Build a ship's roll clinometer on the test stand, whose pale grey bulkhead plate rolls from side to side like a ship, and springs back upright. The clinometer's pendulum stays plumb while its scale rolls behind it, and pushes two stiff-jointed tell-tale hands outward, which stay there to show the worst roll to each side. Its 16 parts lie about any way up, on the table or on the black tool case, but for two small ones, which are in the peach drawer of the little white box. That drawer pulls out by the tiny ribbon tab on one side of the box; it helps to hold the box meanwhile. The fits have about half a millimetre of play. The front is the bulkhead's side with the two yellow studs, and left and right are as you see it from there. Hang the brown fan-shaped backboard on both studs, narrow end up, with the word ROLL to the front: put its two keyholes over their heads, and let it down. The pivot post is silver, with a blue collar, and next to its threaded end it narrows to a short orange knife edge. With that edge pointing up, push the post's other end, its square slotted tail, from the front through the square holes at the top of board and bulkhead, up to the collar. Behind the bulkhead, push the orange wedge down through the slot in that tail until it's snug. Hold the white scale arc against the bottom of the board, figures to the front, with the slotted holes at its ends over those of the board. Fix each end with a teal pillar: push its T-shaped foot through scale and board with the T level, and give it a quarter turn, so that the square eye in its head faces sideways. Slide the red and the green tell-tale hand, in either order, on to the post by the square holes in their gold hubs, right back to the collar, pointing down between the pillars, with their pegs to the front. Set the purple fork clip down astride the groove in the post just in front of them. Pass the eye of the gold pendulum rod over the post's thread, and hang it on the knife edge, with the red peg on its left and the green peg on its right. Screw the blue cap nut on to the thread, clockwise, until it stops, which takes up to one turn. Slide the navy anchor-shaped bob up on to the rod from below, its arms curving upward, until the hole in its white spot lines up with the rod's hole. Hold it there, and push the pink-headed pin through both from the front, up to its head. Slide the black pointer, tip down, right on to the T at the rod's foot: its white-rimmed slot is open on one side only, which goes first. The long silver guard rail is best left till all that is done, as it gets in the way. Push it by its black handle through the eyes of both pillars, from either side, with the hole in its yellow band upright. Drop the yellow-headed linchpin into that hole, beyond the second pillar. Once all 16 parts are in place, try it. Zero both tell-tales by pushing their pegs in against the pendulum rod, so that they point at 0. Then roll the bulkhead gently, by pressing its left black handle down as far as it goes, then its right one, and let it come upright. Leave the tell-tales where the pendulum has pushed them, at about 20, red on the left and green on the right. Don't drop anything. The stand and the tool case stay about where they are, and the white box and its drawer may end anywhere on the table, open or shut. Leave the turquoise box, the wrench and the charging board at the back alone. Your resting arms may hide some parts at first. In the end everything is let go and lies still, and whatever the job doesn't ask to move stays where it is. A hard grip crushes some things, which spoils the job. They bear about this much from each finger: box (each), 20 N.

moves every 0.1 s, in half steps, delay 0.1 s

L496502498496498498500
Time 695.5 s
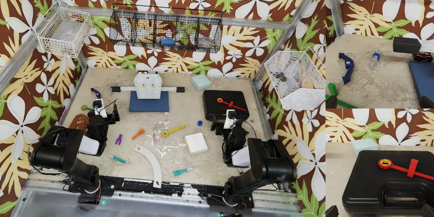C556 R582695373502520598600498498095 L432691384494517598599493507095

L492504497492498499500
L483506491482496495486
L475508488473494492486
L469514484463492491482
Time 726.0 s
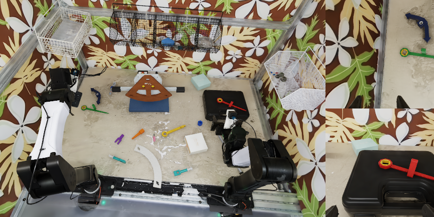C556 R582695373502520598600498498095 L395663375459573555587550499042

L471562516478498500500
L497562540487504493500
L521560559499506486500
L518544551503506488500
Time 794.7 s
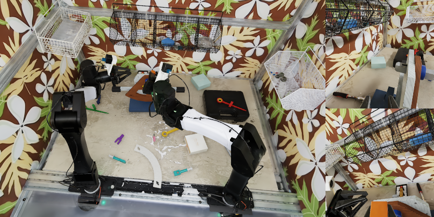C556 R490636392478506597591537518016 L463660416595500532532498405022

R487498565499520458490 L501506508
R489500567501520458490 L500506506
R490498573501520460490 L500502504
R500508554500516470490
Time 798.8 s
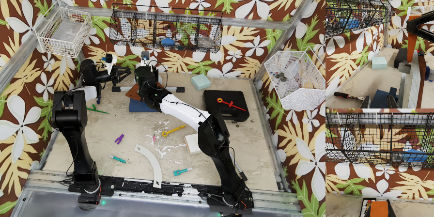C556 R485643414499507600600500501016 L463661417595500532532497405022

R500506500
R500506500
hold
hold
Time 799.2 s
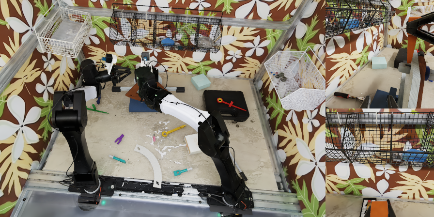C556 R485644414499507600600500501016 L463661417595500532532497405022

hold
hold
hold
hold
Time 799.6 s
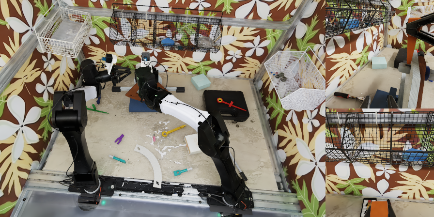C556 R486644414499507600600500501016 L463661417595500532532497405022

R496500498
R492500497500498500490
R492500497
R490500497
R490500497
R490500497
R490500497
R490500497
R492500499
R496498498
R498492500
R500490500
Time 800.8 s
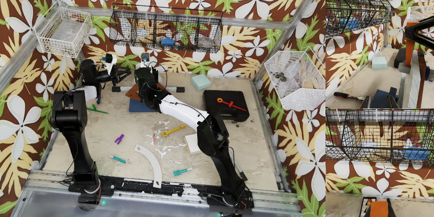C556 R485646414499508600600500501016 L463661417595500532532497405022

R500490500
R500494498
hold
hold
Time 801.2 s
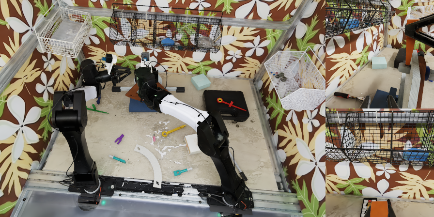C556 R485645414499507600600500501016 L463661417595500532532497405022

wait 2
R500500500
R502502500
R502506500
R504510500
R506512502
R506514502498498498490
R506516500
R504514500
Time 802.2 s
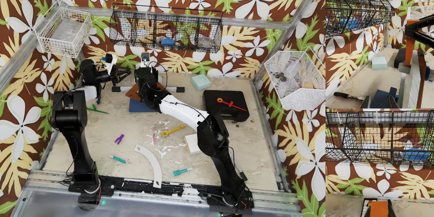C556 R485645414498507600600500502016 L463661417595500532532497405022

R504510498
R506510498
R506510498
R506510498
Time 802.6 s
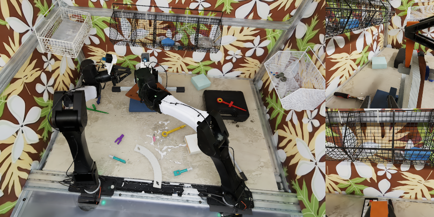C556 R485645414498506600600501502016 L463661417595500532532497405022

R504508498
R504508498
R504508498
R504508498
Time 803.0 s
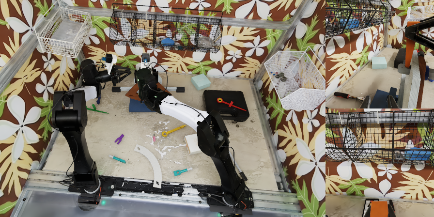C556 R485645414497506600600502503016 L463661417595500532532497405022

R504508500
R502508500
R502508502
R502508502
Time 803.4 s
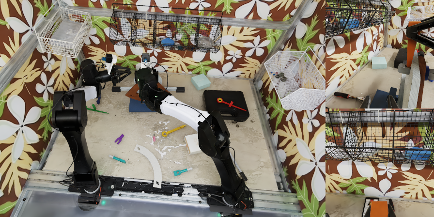C556 R485645413497507600600501503016 L463661417595500532532497405022

R500508502
R500508502
R500508502
R500508502
R500508502
R500506500
R500506500
R500504502
R500502502
R502498502
R504492504498502500490
R506492504
R506492504
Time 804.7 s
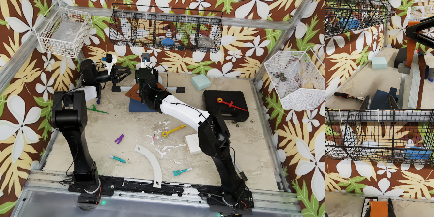C556 R485646414497509600600500503016 L463661417595500532532497405022

R506490504
R502482502504502506490
R502480500504502506490
R502478500506502505490
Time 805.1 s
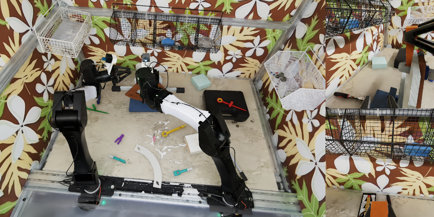C556 R486648414497511599600498503016 L463661417595500532532497405022

R502476500506502505490
R500476500506502505490
R502478500506502505490
R502478500506502505490
R502478500506502505490
R502478500506502505490
R502478500506502505490
R502478500506502505490
R502480500506500505490
R500484500
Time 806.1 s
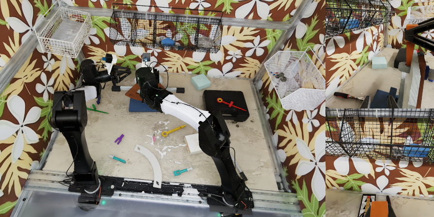C556 R486646414498509600600500502016 L463661417595500532532497405022

R498494500
R496498500
hold
hold
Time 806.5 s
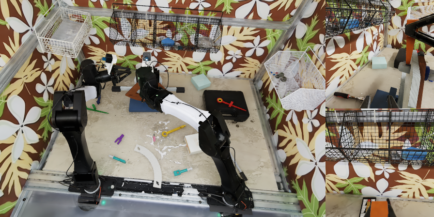C556 R486645414499508600600501501016 L463661417595500532532497405022

hold
hold
R498504500
R500506500
R500510500
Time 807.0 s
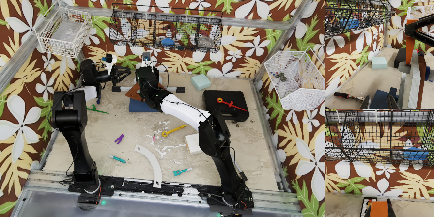C556 R486645414497508600600501502016 L463661417595500532532497405022

R502514500
R502518500
R502522500
R502518500
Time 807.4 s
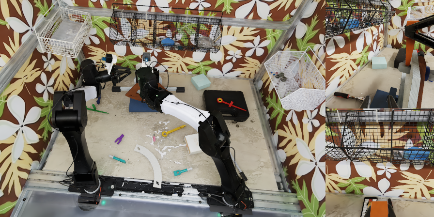C556 R486646414497508600600501503016 L463661417595500532532497405022

R502516500
R502514500
R502514500
R502514500
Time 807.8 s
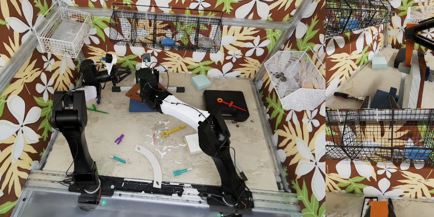C556 R486646414497507600600501503016 L463661417595500532532497405022

R502514500
R502512500
R502506500
hold
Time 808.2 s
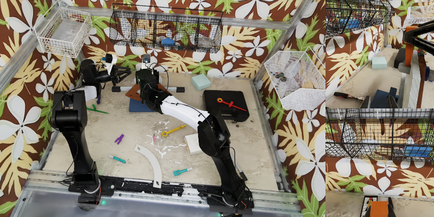C556 R486648414497508600600501503016 L463661417595500532532497405022

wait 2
R500504500
R500506498
R498510496
R496514494
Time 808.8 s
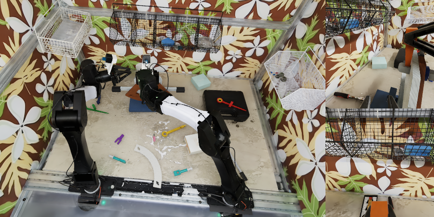C556 R486648414497508600600500503016 L463661417595500532532497405022

R496518494
R496520494
R498522496
R498520496
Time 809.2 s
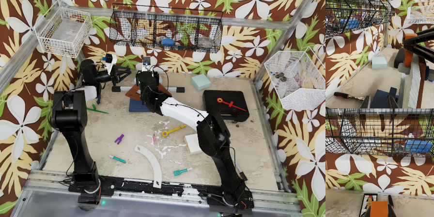C556 R486651414497508600600500503016 L463661417595500532532497405022

R498516496
R496518496
R496522496
R496524496
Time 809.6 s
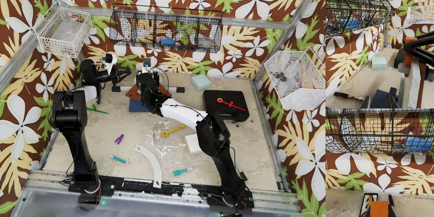C556 R486652413496507600600502503016 L463661417595500532532497405022

R496524496
R496524496
R496524498496500496490
R496524498494500496490
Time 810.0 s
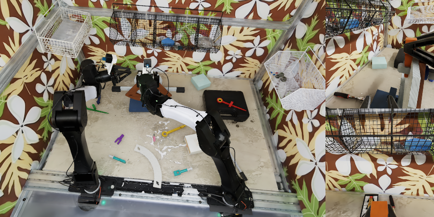C556 R486652413497506600600503503016 L463661417595500532532497405022

R496524498494500495490
R494524496494500495490
R496524496494500495490
R498522498494500495490
R500522500496502494490
R500522500496502494490
R500522500496502496490
R500522502496502496490
R500520502496500496490
R500520500496500496490
R498520500496500496490
R500520500496500496490
R500518502496500496490
R498518500496500496490
R498518500496500496490
R498516500
R498516500
R498516500
R498516500
R498516500
R498516500
R498516500
R498516500
R498514500
R498516500
R498518500
R498520500
R498522502
R498526500
R498528500
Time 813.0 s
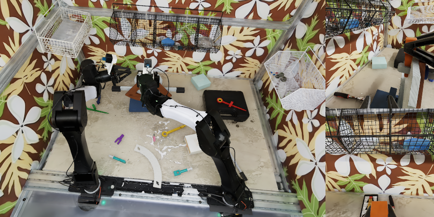C556 R486652413497506600600503502016 L463661417595500532532497405022

R498528500496500494490
R496528502496500494490
R496530500496498494490
R496528500496498494490
R496528502496500494490
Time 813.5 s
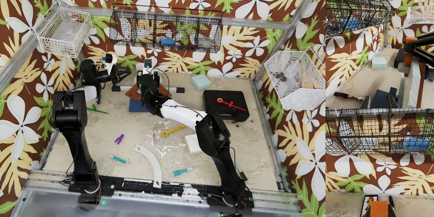C556 R486652413498505600600504502016 L463661417595500532532497405022

R496528502496500494490
R496530502496498494490
R496528500496498494490
R496528500496498494490
R496530500496498494490
R496528502496498494490
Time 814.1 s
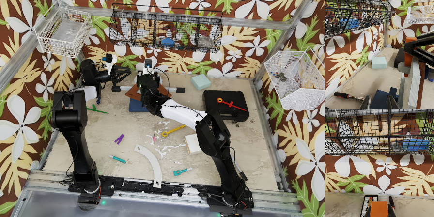C556 R487652413498505600600504502016 L463661417595500532532497405022

R496528502493498493490
R496528500493498493490
R496528500493498493490
R496526500493498493490
R496524502493500493490
R496518500494500495490
R496510500496500494490
R496506500496500494514
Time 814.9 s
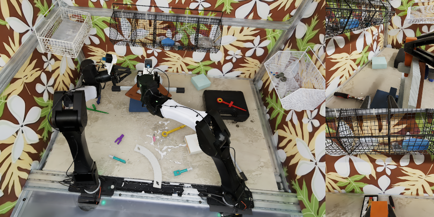C556 R487652413498505600600504502016 L463661417595500532532497405022

R496502500496500494512
R496502500496500494510
R492500501498496494500
R492498495498496496500
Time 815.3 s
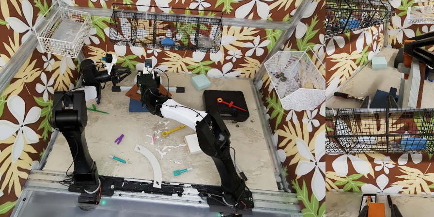C556 R487652413499507600600504500027 L463661417595500532532497405022

R493498489
R493498466
R494496448498496496500
R494494454
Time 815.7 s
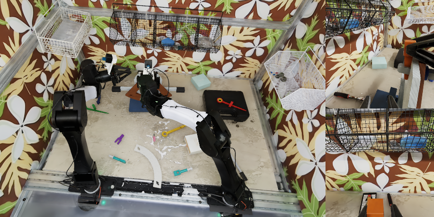C556 R487653410499508600600503501027 L463661417595500532532497405022

R492486456
R495480460
R497476458
R497472462
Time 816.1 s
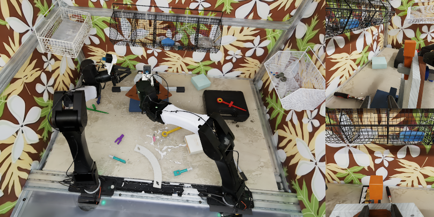C556 R487658403499512599600498501027 L463661417595500532532497405022

R500454470509498507500
R504420478515500517500
R503386488524500526500
R503372490527500532500
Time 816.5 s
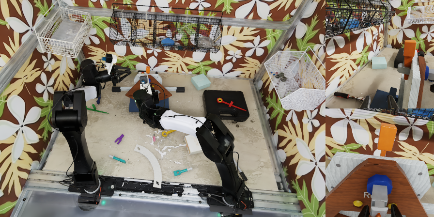C556 R487669399500521598599486503027 L463661417595500532532497405022

R501364484529500534500
R498360480529500536500
R499354484529500536500
R499350490531500538500
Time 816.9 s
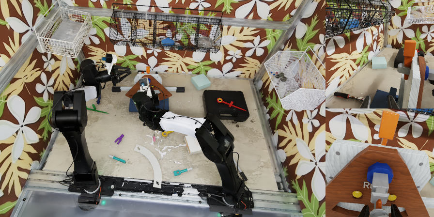C556 R486670397501522598599484503027 L463661417595500532532497405022

R502352496531500538500
R504356498529500538500
R502356498529498538500
R502354498529498538500
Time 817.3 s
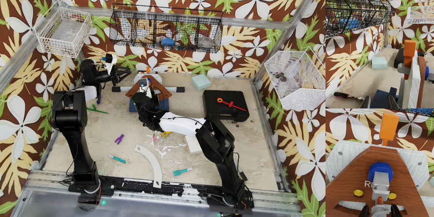C556 R487669396501521598599485502027 L463661417595500532532497405022

R500362496529498536500
R498386498525498532500
R494418500520500526500
R496448504513500517500
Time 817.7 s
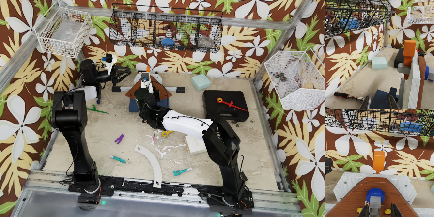C556 R487655396499512599600496502027 L463661417595500532532497405022

R496478502509500509500
R496492502504500506500
R496494502504500506500
R498498502
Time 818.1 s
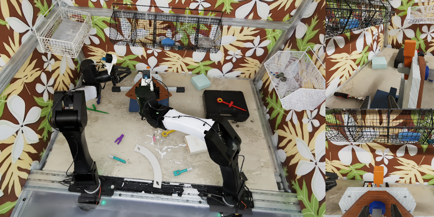C556 R487652396498509600600500502027 L463661417595500532532497405022

R498500502
R498504500
R498506500
R498508500
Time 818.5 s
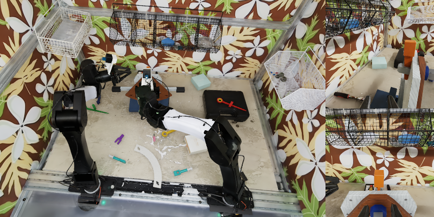C556 R487651396498508600600502502027 L463660417595500532532497405022

R498510500
R498510500
R498508500
R499516492494498495500 L491504489498496502500
R499522484489496493500 L484506477496490504500
R499538466477492490507 L470512452493482509500
R502550448467488487507 L459514437491472511500
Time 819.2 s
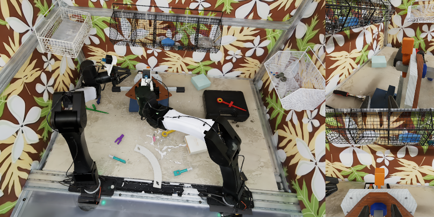C556 R486653395498511599600499503029 L462662413594502535535496406022

R505548443467488489500 L457516441493472513500
R509544443465488491505 L455524441491470513500
R512550445465488491505 L455536441489468515500
R512556447465488489500 L453544436485468513500
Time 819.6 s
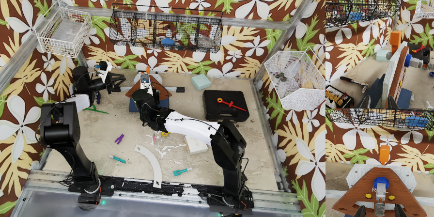C556 R486658387493525597599495509037 L455662403587508548549496413022

R511560441463488489505 L452540434485466515500
R511562437461486487505 L450538434485466515500
R513560437461488489500 L452540434483466515500
R517560432459488487506 L450544432483466515500
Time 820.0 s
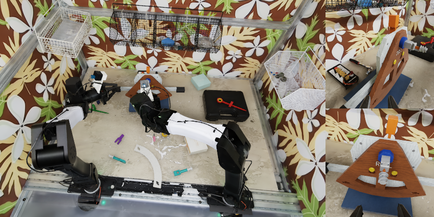C556 R486665379489541591598491516041 L448665391577516562563496423022

R518564428457488487506 L450548430481466516500
R517558432459488487500 L455548437481470514500
R517554432459488489500 L455548437481470512500
R517552432459490489500 L454552433479470512500
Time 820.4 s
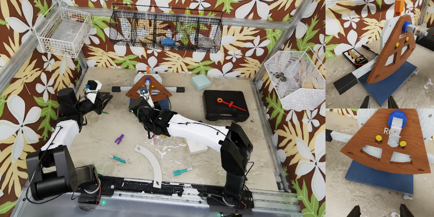C556 R487673371487557581596488524046 L441667381564524573575499434023

R517546432461490489500 L454554427479468512500
R516544428461490489500 L454552425479468512500
R516540426459490489500 L456554423477468512500
R515534435463490491500 L460556431477472510500
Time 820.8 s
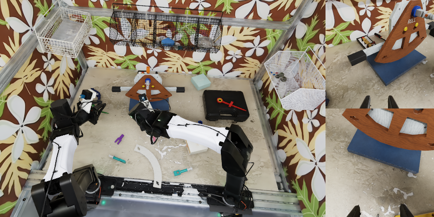C556 R488682362487572569594486532046 L434670369549531582585502448023

R514536429459490491500 L469556442476478506500
R516544420455488488500 L476554452478482504500
R515536435463492491500 L487548467480490500500
R516542428459490487500 L494540478484494499500
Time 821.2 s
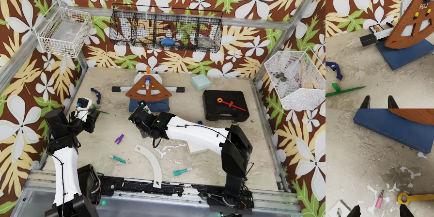C556 R488687353486583554591488541046 L429672362538537585590505458023

R518552422455490486500 L499532490488498497500
R517546434461492485500 L500526494492498497500
R516554428459490483500 L500522496494500496500
R516564422454490480500 L500520496494500498500
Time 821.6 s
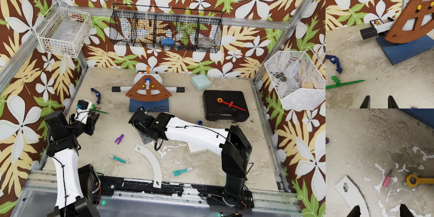C556 R489691344487591540588492547046 L429675361537540584591503458023

R517558432460492481500 L500514496
R518558430460492481500 L500508498
R519552434463492483500 L500506500
R519548436463492483500 L500504500
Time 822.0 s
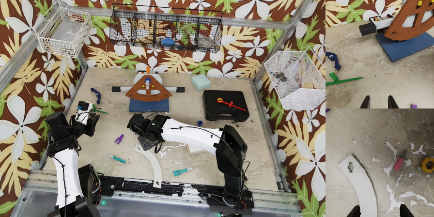C556 R490698336490596525585495553046 L429676360537541583591502458023

R520546444466492483500
R520540448470492482500
R520532454475494484500
R519528458477494486500
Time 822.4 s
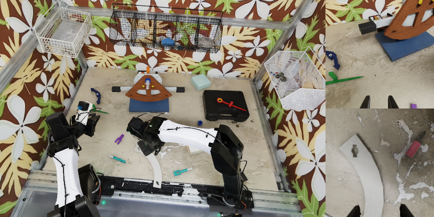C556 R490702331493599513583498556046 L429677360538541583591501458023

R519526462479494488500
R517526466481494487500
R519526466481496486500
R521528466481496484500
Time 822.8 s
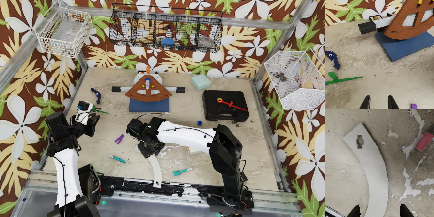C556 R490704328493599508582501557046 L429677360538541583591501458023

R522526470483496485500
R520520472485496487500
R518516476487498489500
R518514478487498487500
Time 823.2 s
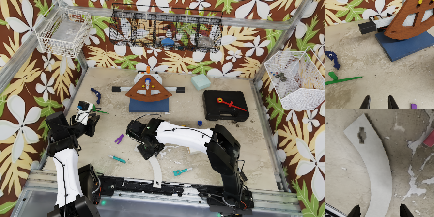C556 R490705326494600505581502558046 L429677360538541583591501458023

R520516480489498487500
R521514482489498487500
R521514482489498489500
R521514482489498489500
